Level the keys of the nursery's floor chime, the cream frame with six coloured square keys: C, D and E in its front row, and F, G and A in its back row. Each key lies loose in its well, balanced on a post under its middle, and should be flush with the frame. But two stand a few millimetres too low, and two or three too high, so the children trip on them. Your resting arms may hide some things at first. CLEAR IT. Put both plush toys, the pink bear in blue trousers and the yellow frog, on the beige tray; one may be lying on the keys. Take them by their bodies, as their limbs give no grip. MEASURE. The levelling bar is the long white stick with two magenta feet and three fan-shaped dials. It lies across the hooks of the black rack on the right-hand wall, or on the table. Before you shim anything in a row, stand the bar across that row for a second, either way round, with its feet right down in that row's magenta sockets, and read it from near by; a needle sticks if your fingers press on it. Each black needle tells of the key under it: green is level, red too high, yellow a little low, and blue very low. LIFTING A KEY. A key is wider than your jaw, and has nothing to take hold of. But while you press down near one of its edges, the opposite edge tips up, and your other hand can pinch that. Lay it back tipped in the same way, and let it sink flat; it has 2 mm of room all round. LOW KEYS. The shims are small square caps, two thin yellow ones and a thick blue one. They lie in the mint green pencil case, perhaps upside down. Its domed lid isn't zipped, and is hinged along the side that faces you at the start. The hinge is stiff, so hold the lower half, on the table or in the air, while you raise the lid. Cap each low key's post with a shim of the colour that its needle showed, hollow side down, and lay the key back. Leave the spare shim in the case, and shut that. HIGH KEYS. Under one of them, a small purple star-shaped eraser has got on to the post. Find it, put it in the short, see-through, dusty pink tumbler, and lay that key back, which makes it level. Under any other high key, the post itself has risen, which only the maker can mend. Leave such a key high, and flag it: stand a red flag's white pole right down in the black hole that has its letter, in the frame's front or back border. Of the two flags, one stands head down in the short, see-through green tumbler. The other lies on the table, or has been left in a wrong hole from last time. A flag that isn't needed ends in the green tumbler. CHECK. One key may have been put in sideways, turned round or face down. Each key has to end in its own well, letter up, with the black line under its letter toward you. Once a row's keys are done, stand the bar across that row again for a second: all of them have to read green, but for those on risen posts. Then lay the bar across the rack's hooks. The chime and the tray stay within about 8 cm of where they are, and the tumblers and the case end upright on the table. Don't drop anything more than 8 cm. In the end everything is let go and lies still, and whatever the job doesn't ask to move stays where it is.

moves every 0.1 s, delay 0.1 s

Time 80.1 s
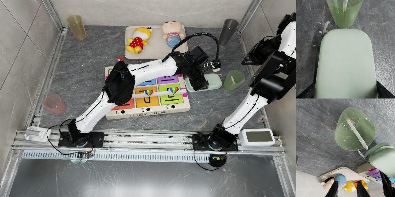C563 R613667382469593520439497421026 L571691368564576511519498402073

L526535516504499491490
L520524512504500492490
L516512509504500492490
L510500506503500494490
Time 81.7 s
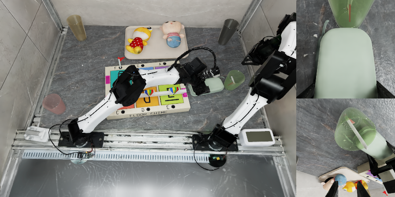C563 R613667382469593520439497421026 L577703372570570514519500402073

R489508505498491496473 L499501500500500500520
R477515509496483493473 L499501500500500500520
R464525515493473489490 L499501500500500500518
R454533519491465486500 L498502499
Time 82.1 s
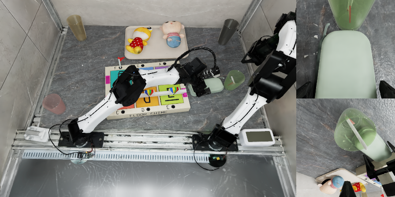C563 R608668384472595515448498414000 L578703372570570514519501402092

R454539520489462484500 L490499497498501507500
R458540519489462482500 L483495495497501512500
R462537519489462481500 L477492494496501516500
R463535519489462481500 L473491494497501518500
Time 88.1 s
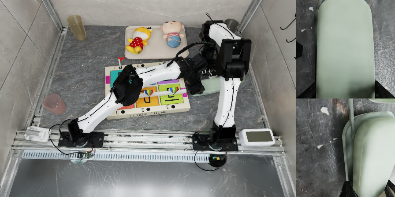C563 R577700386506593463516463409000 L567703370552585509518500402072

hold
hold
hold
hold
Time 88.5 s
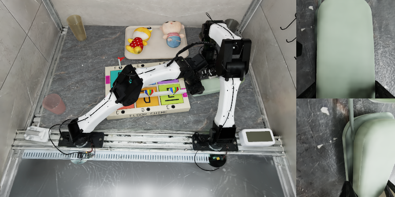C563 R577700386506593463516463409000 L567703370552585509518500402072

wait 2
R501503496
R502505492499499500500
R503508489
R503509490
R503511494
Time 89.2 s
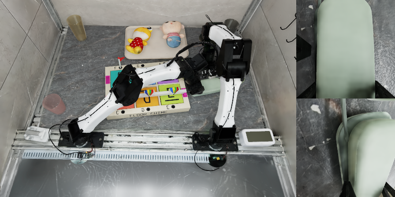C563 R577702383506592461516461409000 L567703370551585509518500402072

R502512498
R501514501
R501515500
R501512500
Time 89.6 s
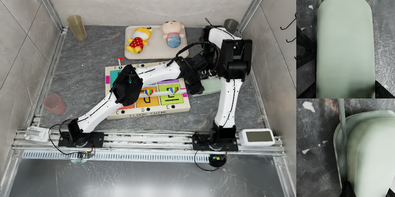C563 R577705382506593462516462409000 L567703370551585509518500402072

R501508500
R501506500 L501499500503499500490
R501506499 L501498500506499501490
R501506499 L501497499511499502490
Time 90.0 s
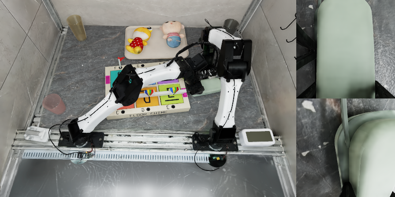C563 R577705382505593463516462409000 L566703370551585509518500402072

R502506499 L501495502515499503490
R502506499 L502494502520499504490
R502506500 L502493502522499504490
R502506500 L502493502524499505490
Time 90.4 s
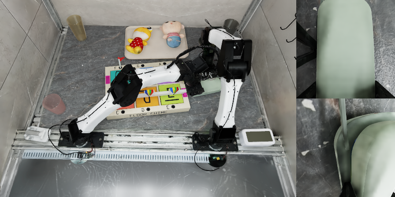C563 R577705382505593463517463409000 L566702369550584522519514403072

R502505500 L502492501526499505490
R502505500 L502492501526499505490
R502505500 L502492501527499505490
R502505500 L502493501524498505490
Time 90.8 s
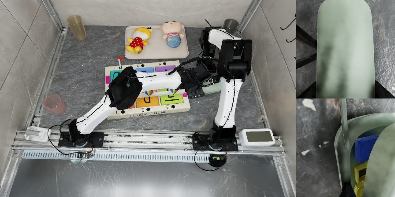C563 R577705382505593463517463409000 L566700368547579541517537409072

R502505500 L502494501522498505490
R502505500 L502496502516498503490
R502505500 L502497503511499502490
R502505500 L501498503507499501490
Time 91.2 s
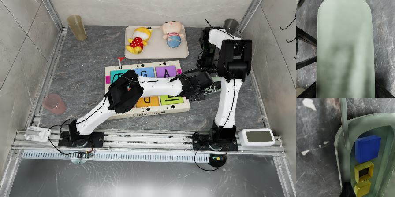C563 R577705382505593463517463409000 L567699367544573553516551416072

R502505500 L502498503505499500490
R502505500 L502499503504499500490
R502505500 L502499503504499500490
R502505500 L502499503503499500490
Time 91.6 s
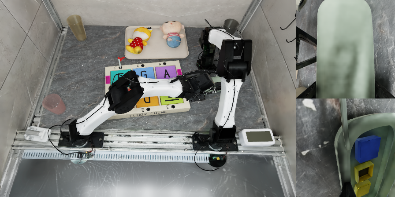C563 R577705382505593463517463409000 L567699367543572554516553417072

R502505500 L502499503
R502505500 L502499503
R502505500 L502499503
R502505500 L502500502
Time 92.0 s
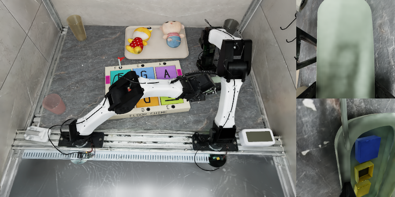C563 R577705382505593463518463409000 L567699367543572555516554417072

R502505500 L503500501
R502505500 L503500501
R502505500 L503500501
R502505500 L503500501
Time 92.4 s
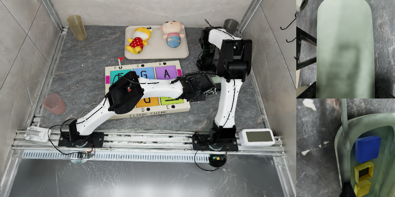C563 R577705382505593463518463409000 L567699367543571556516555418072

R502505500 L503500501
R500495502498500498500 L503500501500500498517
R499486503496500498500 L503500501500500498517
R498483503494500498500 L502500502500500498516
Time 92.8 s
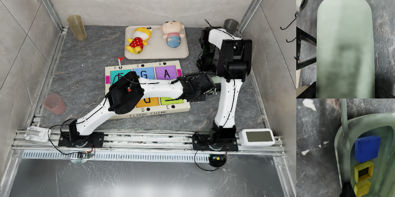C563 R577705383506593463518463409000 L567699368542571557516556419087

R499485500493501498500 L503498500
R500490493493501498500 L503496499498502498500
R500494490493501498500 L503496498
R500495492494501499500 L503496497
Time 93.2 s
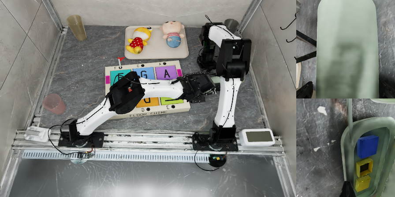C563 R577702385506592462518462409000 L566700368542571557516556419088

R499496493495501499500 L503496497
R499496494495501499500 L502496497
R499497496496501499500 L502496498
R499497498 L501496499
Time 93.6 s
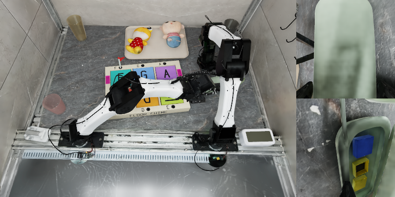C563 R577702383507591459517458411000 L567700368543571555516554418088

R499498498 L501495500
R499498499 L500495500
L500495500
L500496500
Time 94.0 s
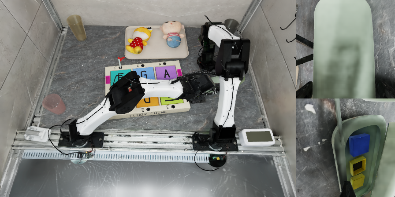C563 R577701383507590457516457411000 L567700367543571555515554417088

L500496500
L500496500
L500496500
L500496500
L500496500
L500496500
L500496500
L500496500
L500497500
L500497500
L500497500
L500498500
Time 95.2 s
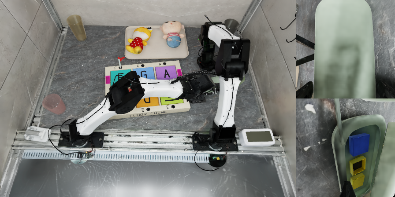C563 R577701383507590457516457411000 L567699367544571555516554418088

hold
hold
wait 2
L493492497
L487484493
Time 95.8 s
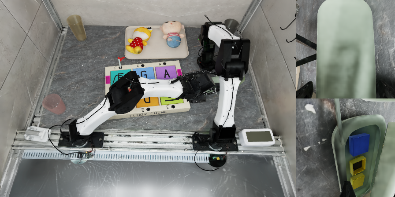C563 R577701383507590457516457411000 L567699367544571555516554418088

L478474492
L472470492
L475480494
L475486494500499503500
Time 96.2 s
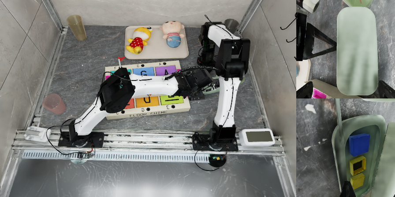C563 R577701383507590457516457411000 L561684366547568556518555418088

L475493495499499504500
L477501495498500506500
R498500498499499500500 L484506497498500505500
R497500497497499499500 L490511499499500504500
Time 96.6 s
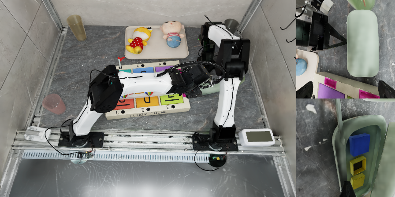C563 R577701383507590458516457411000 L557678365547568556518555419088

R497501493495499499500 L491518499498500505500
R498503489494499499500 L492519499498500505500
R500504485493500499500 L493517499498500504500
R501504484493500498500 L494516499499500504500
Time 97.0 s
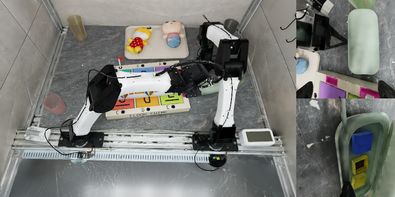C563 R576702383508590457518457412000 L556678364546569556517555418088

R501506483492500498500 L495514500499500503500
R501507483493501498500 L498509501
R502509485494501499500 L499506501
R502511486496501499500 L500504500
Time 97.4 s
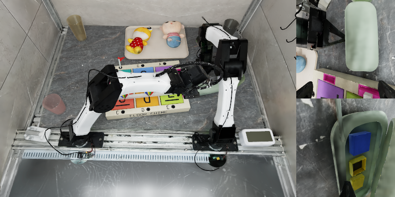C563 R576703381509588454518453413000 L555681364544570556516555418088

R502511490 L501504500
R501509493 L502503500
R501508496500501500500 L502502500
R501508496501501500500 L502502500
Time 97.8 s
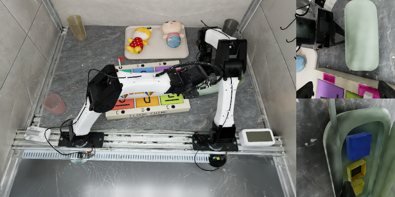C563 R576706379509588453518453414000 L554681364544571556516555418088

R501509494 L502502500
R501506495 L501502500
R501502497 L501502500
R501500498 L501502499
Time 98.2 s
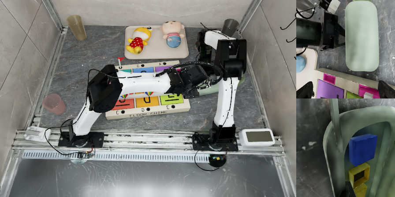C563 R576708379509588453517452414000 L555681364544570556516555418088

R501500498 L501503499
R501500498 L501503499
R501500498 L501503499
L500503499
R500498500 L500503500
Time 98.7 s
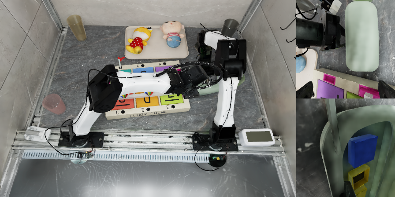C563 R576709378509587452517451414000 L555681365544570556516555418088

R500497501 L500503500
R500497502 L500503500
R500497502
R499497502
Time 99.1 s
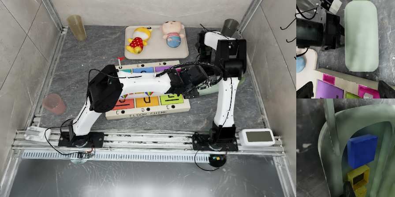C563 R576709378509588452517452414000 L555681365544570556516555418088

R499497501
R500497500
R500498499
R500498499
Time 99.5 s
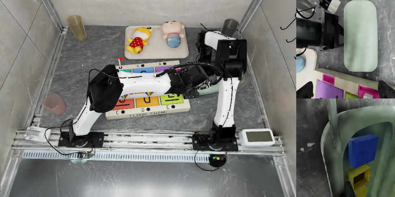C563 R576709378509588454517453413000 L555682365544570556516555418088

R500498498
R500496498502500501540
R499495497504500501540
R498495497506500502540
R497501502507500502540
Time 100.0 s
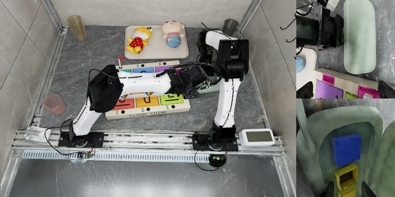C563 R576705377509589456517455412046 L555682364544571556516555418088

R498501501507500502535
R497503504508500503517
R497504504508500503500
R496502504508500503500
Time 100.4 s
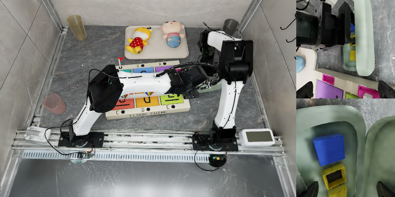C563 R576704375508592461517460410081 L555682364544571556516555418088

R496500503508499503500
R496499502508499504500
R497500502505499503500
R497502502502499503500
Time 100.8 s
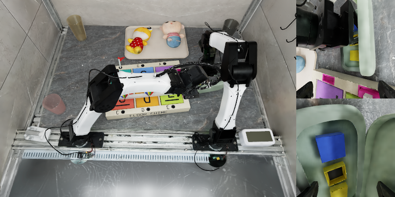C563 R576702375507595469517468407081 L555682364544571556516555418088

R497505502
R498505500
R498505500
R498505500
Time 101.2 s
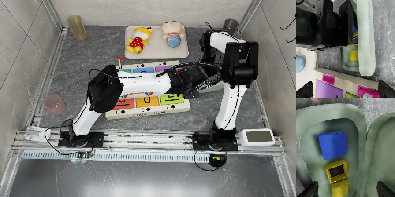C563 R575702376506595470517469407081 L555682364544571556516555418088

R498505500
R499505499
R499504499
R500504499
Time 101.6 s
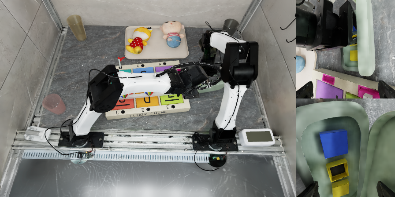C563 R575702376505595470519470407081 L555682364544571556516555418088

R500504499
R500504499
R500504499
R500504499
R500503499
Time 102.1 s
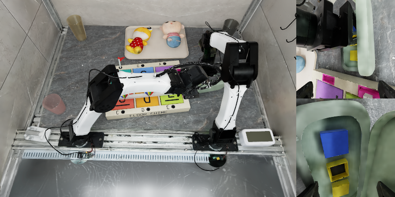C563 R575703376505595469519469407081 L555682364544571556516555418088

hold
hold
hold
R500490502500500499479 L493494503
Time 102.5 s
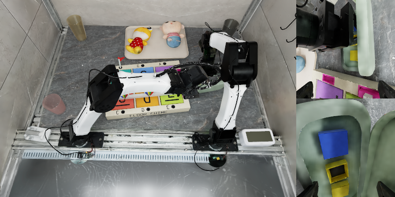C563 R575703376505595469519469407081 L555682364544571556516555418088

R499480505500500499479 L486488506
R501471511504501500488 L480484509
R504465516508501501500 L478475510
R504473509506501501500 L485470507501499497500
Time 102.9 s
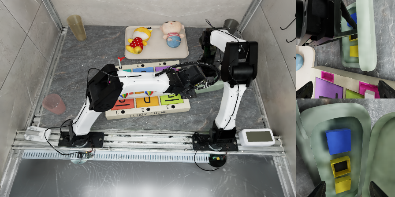C563 R575699379505596471519471406060 L550683367541573555515554417088

R503478504504500501500 L492473503502500497500
R503481502503500500500 L496482499
R502481502504501500500 L496488498
R502481503504501500500 L496488498
